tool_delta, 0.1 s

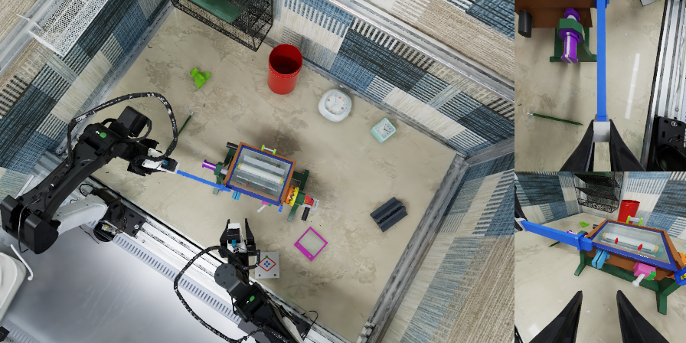R -54 1062 45, -4 34 94, 100 -4 6, 48. L -272 1049 210, 46 87 -17, -34 0 -94, 17. Camera 1189, 0 98 18, 100 0 0

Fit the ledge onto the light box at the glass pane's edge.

R500500500500500500500 L515498508500501499483
